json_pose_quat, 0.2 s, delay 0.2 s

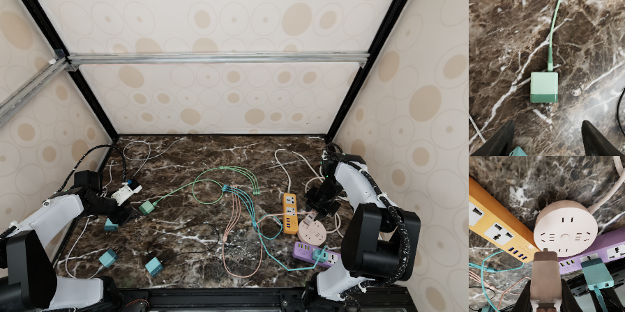R 244 -333 114, -16 15 -98, -71 -71 1, 26. L 289 315 77, 35 -33 -88, -67 -74 1, 68. Camera -60 -58 798, 64 -1 -77, -1 -100 0
{"right": {"position": [0.244, -0.333, 0.114], "rotation": [0.039, -0.918, 0.382, 0.104], "gripper": 0.026}, "left": {"position": [0.289, 0.315, 0.077], "rotation": [0.096, 0.904, -0.348, 0.229], "gripper": 0.068}}

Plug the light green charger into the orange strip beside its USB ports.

{"right": {"position": [0.238, -0.337, 0.107], "rotation": [0.048, -0.918, 0.376, 0.121], "gripper": 0.000}, "left": {"gripper": 0.070}}
